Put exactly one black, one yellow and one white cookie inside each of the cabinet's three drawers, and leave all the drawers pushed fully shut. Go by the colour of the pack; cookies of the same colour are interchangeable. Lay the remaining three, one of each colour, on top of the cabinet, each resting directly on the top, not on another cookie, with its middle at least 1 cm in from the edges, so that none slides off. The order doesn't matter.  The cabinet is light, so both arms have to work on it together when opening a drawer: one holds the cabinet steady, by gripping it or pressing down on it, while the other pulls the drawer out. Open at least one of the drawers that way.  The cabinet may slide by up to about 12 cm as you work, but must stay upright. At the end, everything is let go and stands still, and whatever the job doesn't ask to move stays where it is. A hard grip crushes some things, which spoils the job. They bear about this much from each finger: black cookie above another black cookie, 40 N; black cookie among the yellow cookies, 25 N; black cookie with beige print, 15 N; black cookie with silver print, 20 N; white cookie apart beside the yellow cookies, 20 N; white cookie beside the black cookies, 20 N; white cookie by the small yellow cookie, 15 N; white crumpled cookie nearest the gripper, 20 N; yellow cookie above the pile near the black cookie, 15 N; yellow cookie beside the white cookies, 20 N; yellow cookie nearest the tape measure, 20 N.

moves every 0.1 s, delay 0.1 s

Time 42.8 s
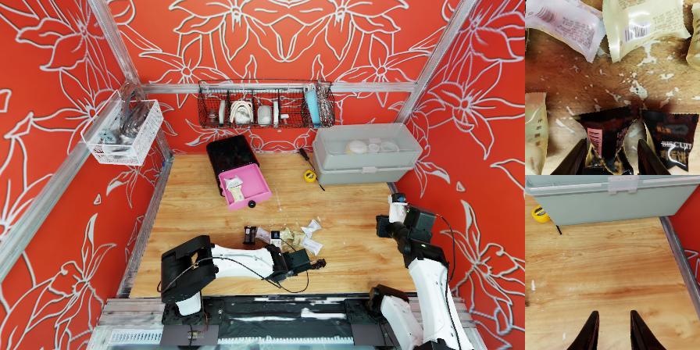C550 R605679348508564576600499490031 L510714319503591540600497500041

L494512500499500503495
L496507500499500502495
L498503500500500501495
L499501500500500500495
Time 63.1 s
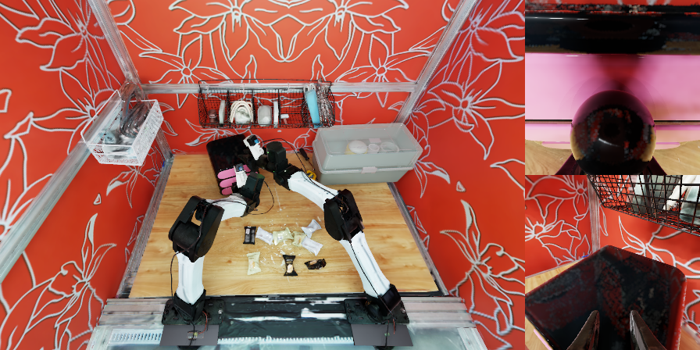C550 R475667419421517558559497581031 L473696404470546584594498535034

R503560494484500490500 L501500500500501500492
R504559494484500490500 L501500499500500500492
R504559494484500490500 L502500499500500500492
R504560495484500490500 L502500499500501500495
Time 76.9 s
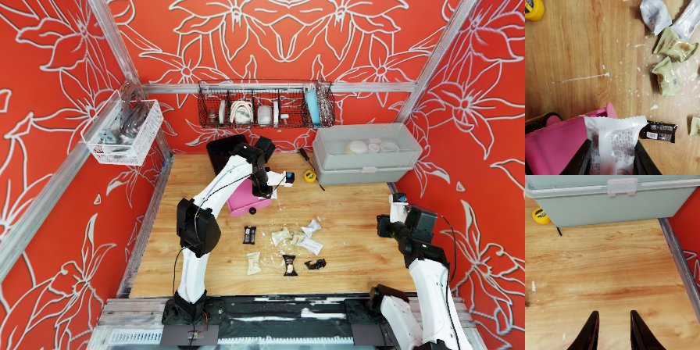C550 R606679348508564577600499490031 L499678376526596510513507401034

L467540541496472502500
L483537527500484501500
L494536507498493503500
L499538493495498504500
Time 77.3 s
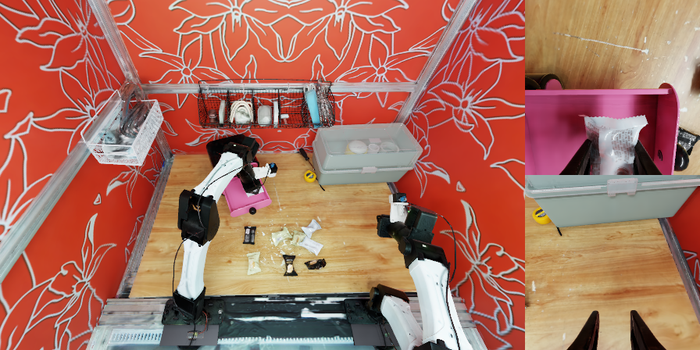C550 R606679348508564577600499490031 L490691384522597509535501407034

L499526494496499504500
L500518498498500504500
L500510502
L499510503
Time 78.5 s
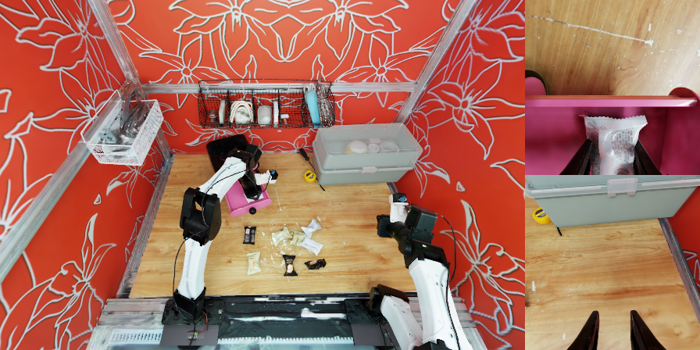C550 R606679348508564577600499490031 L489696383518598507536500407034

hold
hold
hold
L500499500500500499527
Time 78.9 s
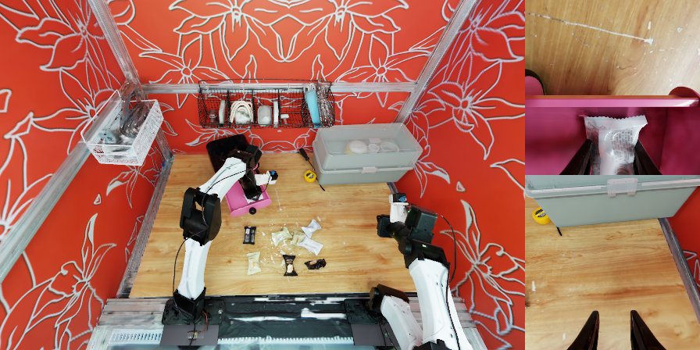C550 R606679348508564577600499490031 L489697383518598507536500407034

L500499500500500499527
L500499500500500499515
hold
hold
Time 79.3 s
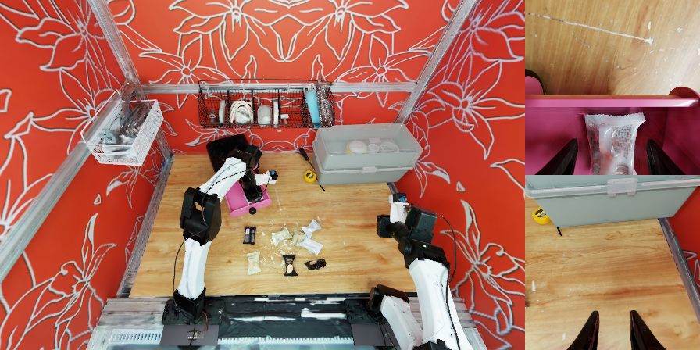C550 R606679348508564577600499490031 L489697383518598507536500407060

hold
L499482504504500498500
L498465508507501496500
L497440508511498495500
L497416507514496494500
L500410496517482494500
L503414483519469493500
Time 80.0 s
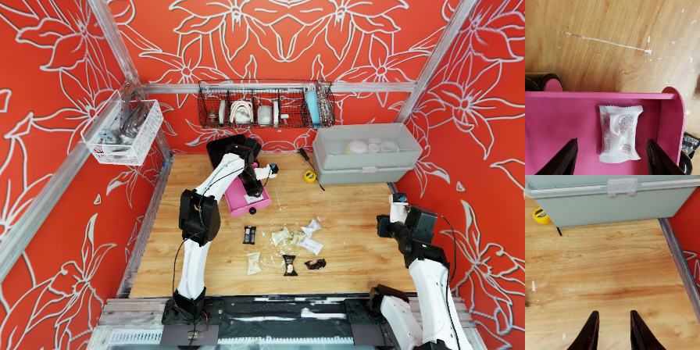C550 R606679348508564577600499490031 L490681386522596518539508408060

L507440466518456492500
L514464458518448490500
L510486461518448486500
L503494470521448482500
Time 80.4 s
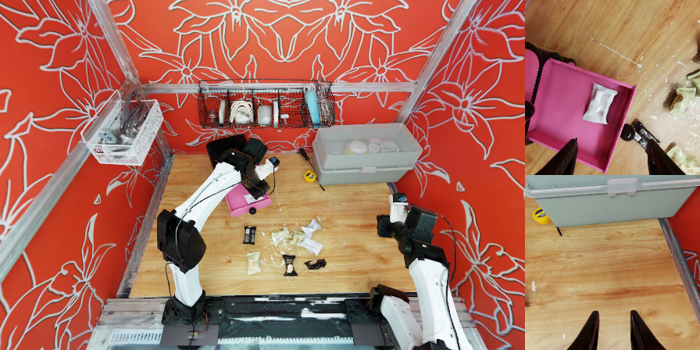C550 R606679348508564577600499490031 L496670367517592536571515431060

L493497477524451478500
L487495482526452474500
L484499484528455471505
L485504485529458469505
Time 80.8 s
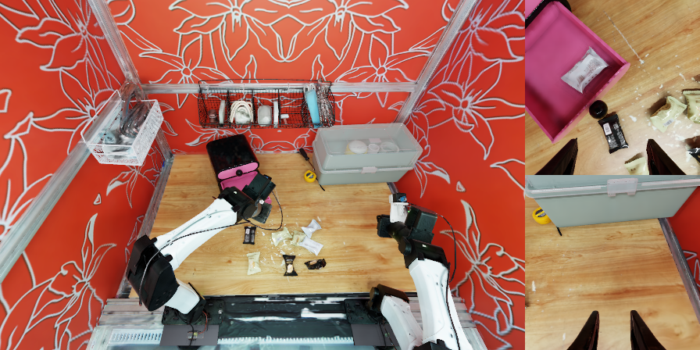C550 R606679348508564577600499490031 L491680351511581557595508471064

L488523490526464471500
L493537495523470474500
L490545497514481488500
L487545496505490500500
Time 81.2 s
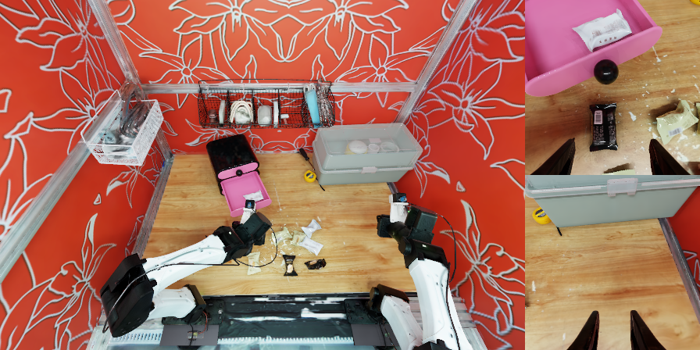C550 R606679348508564577600499490031 L486698343507574567600497492065

L493520504505494501500
L498504507506496500500
L501491509507497499500
L502489509507497499500
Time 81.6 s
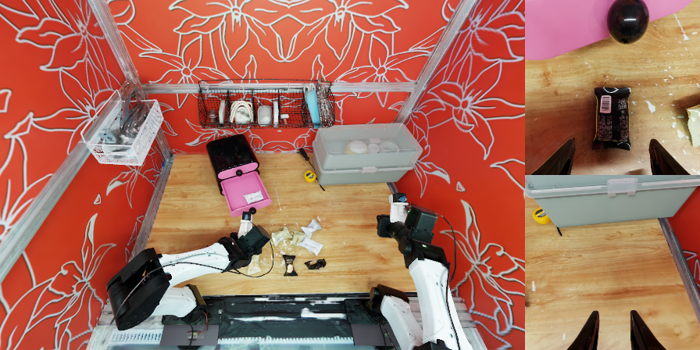C550 R606679348508564577600499490031 L484705342504575566600499495065

L500490508506497500500
L499490508506497500500
L499491507505498500500
L500493505504499500500
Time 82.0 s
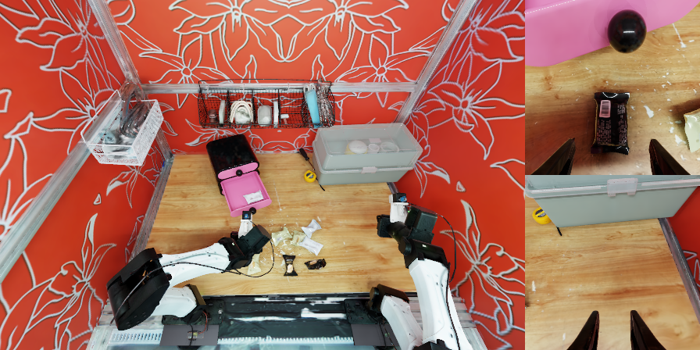C550 R606679348508564577600499490031 L484704344503572569600499497065

L501495503
L501496502
L501498501
L501498500
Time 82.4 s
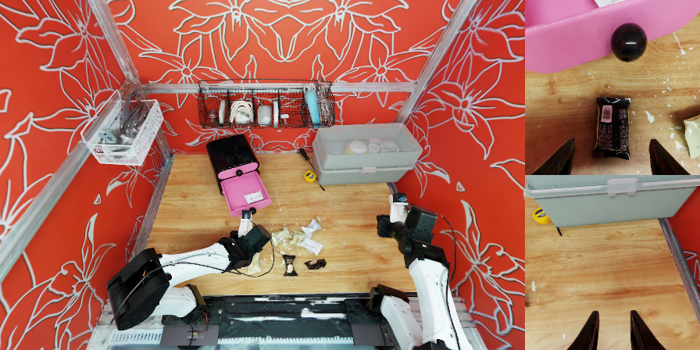C550 R606679348508564577600499490031 L484703344502571570600499497065

L501498500
hold
hold
hold
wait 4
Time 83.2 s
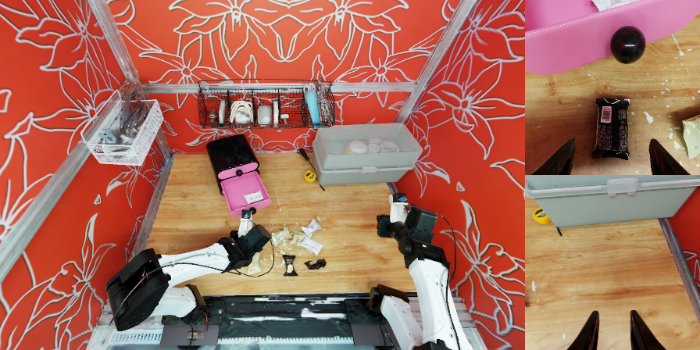C550 R606679348508564577600499490031 L484703344503571571600499497065

hold
L507504512502502497500
L514508525505504494500
L514518526504503493500
L508529521503502495500
L498539504498501500495
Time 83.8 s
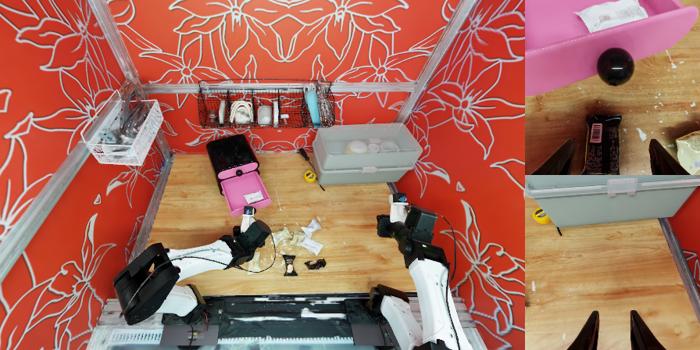C550 R606679348508564577600499490031 L488705351507567574600495496065

L490545494494500505495
L490533493495500504495
L493522494496500502495
L495512496498500500495
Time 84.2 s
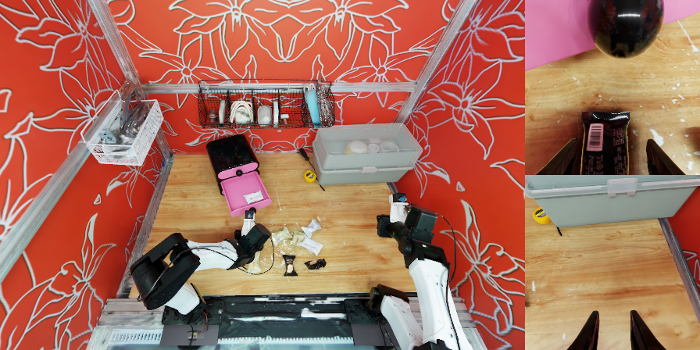C550 R606679348508564577600499490031 L486714350504570572600499495056

L496510497498500500495
L495511496497500501495
L494512496497500501495
L494511496497500501495
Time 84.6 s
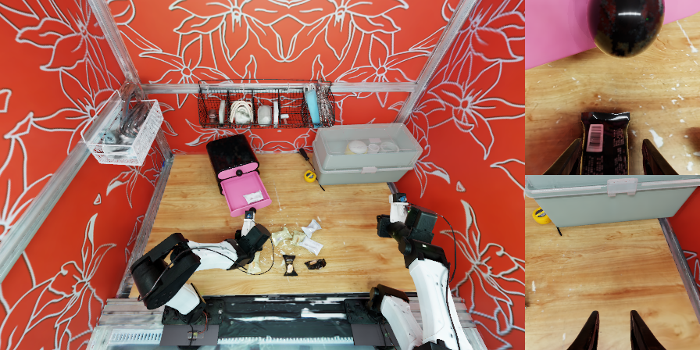C550 R606679348508564577600499490031 L486714350505570572600498495050

L496509497498500501495
L499504498499500500495
L501501500500500500495
L500500500500500500495
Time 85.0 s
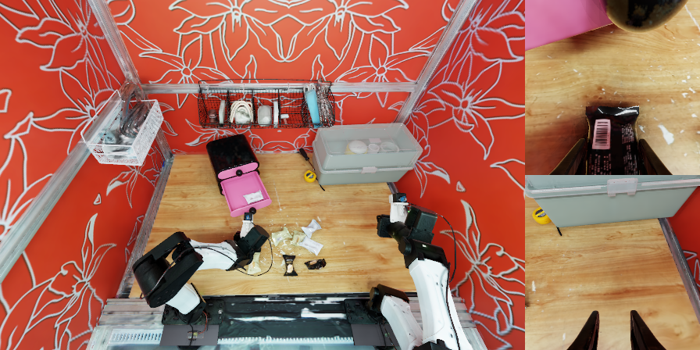C550 R606679348508564577600499490031 L485716349504571570600499495042

L500500500500500500495
L500500500500500500495
L500500500500500500495
L500500500500500500495
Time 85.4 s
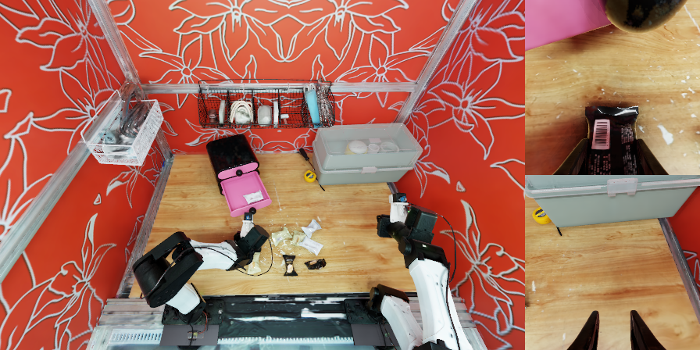C550 R606679348508564577600499490031 L485717349504571570600499495041

L499489499500500500509
L498477499
L499467499
L502458503
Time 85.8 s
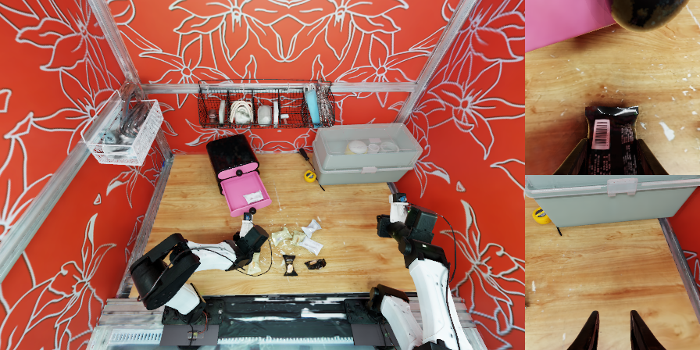C550 R606679348508564577600499490031 L484713349504572570600499495041

L503468503
L500482501
L497494498
L498495499
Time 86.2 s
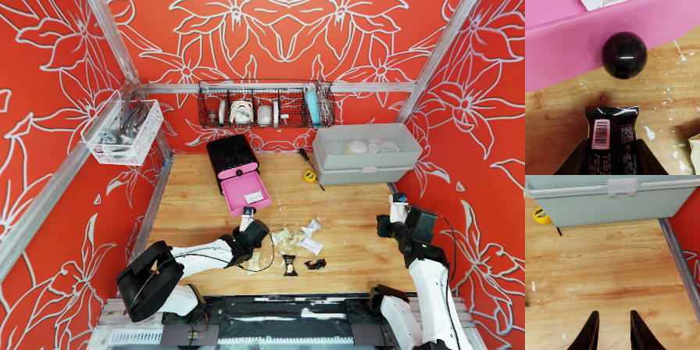C550 R606679348508564577600499490031 L485707349505571570600499495041

L500493501
L501492502
L502491502
L502492503
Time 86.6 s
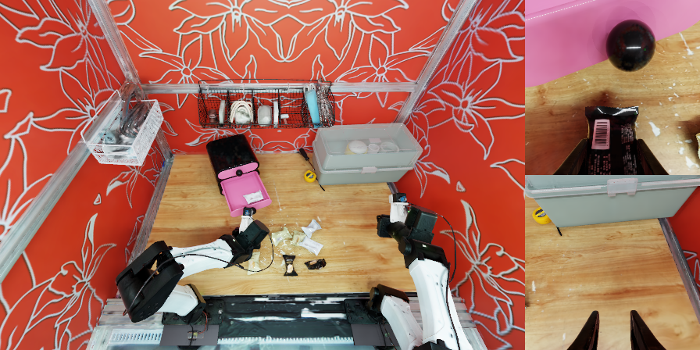C550 R606679348508564577600499490031 L485706349504572569600499495041

L502494502
L500498501
hold
hold
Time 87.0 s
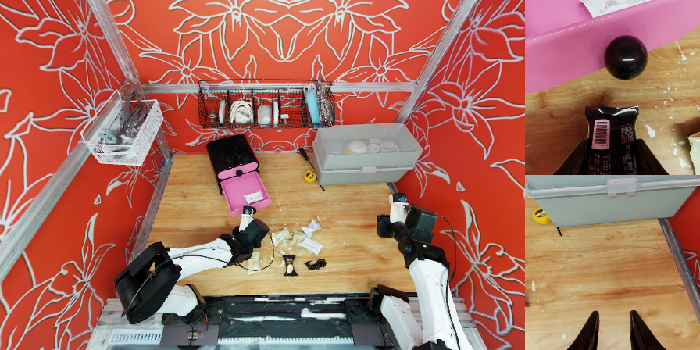C550 R606679348508564577600499490031 L485705349504572570600499495041

L503490487501497499500
L506480474502495497500
L508471466502496498500
L506469465500497500500
L494460483498496504500
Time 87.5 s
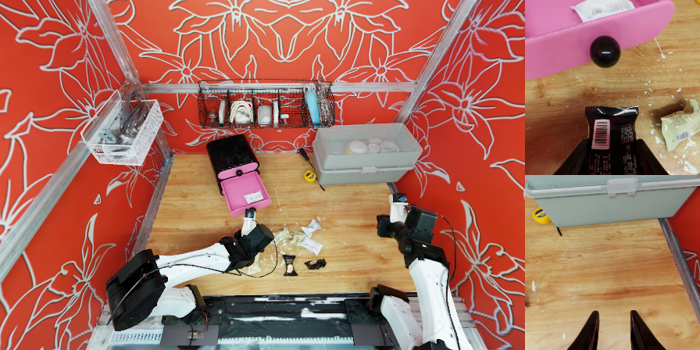C550 R606679348508564577600499490031 L490696341509570571600494493041

L485451499497496507500
L478451530498493503500
L474458553499490499500
L477479571500487495500
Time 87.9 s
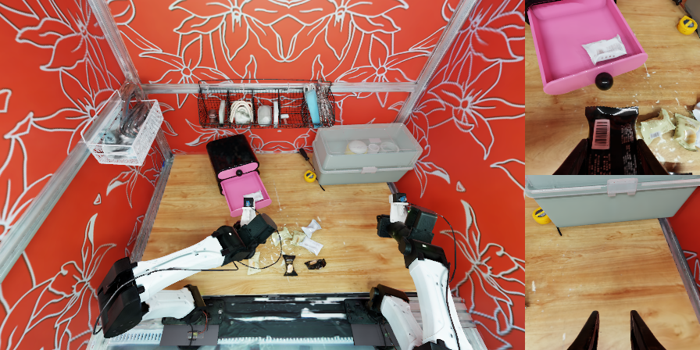C550 R606679348508564577600499490031 L486677349505568573599490503041

L489493580501486492500
L504511583501486490500
L512518585503485488500
L519524580504485488500
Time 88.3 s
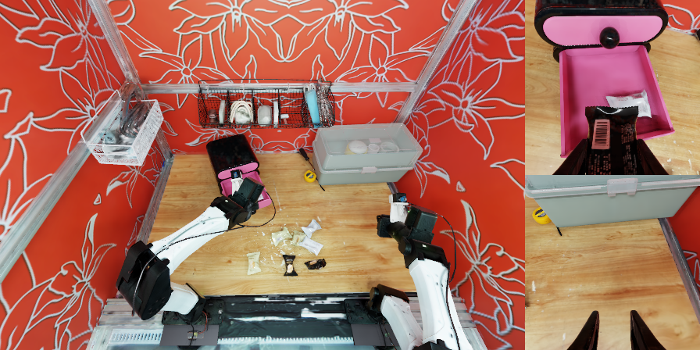C550 R606679348508564577600499490031 L481678375494569572596486522041

L522528575504485488500
L518527559504491490500
L511526545504495493500
L500529527502497497500
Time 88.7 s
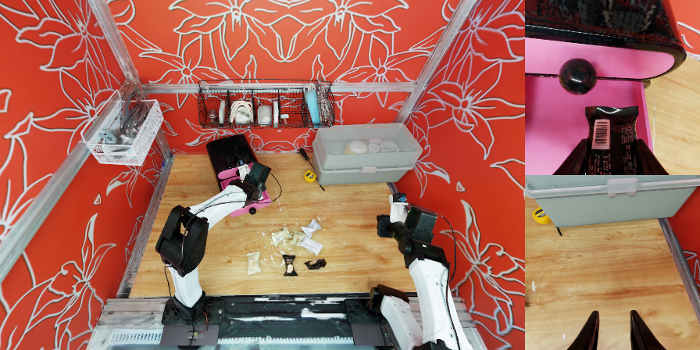C550 R606679348508564577600499490031 L485687395491569572592479532041

L496531520499498499500
L498524513
L501517508
L504510505
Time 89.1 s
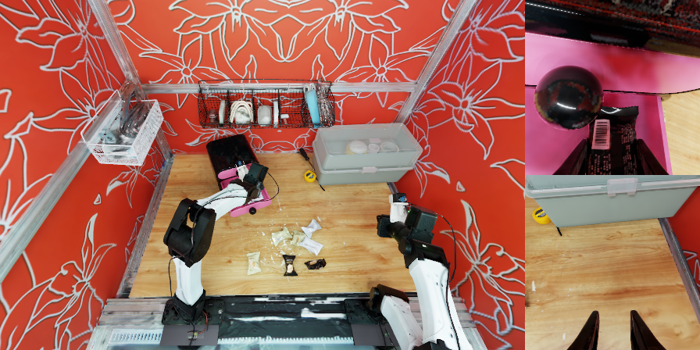C550 R606679348508564577600499490031 L483693399489570571591479535041

L505507504
L505508504
L505508504
L504508503
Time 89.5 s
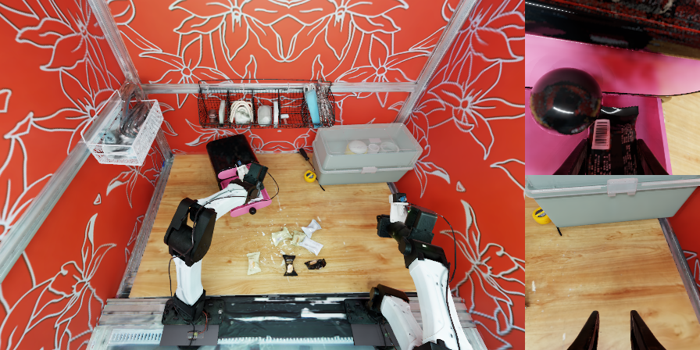C550 R606679348508564577600499490031 L483693400490569571591478535041

L503506502
L502502501
hold
hold
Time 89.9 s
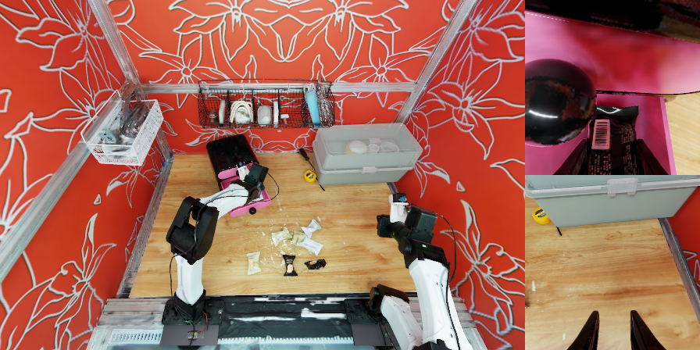C550 R606679348508564577600499490031 L484695400490570571591478534041

hold
hold
hold
L500500499500500500523
L500500499500500500523
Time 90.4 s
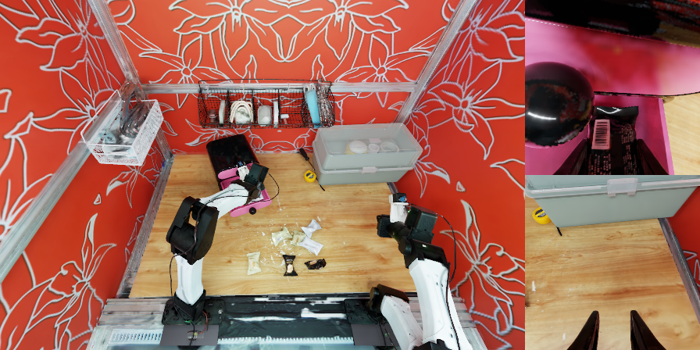C550 R606679348508564577600499490031 L484695400490570571591478534051

L500500499500500500513
hold
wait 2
L501480493
L502460486501501500500
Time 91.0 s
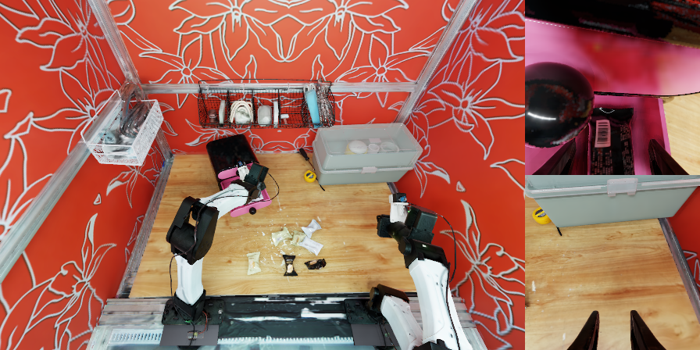C550 R606679348508564577600499490031 L484694400490570571591478534063

L511448472498515504500
L521441460495529508500
L531451448490544514500
L536467441487554518500
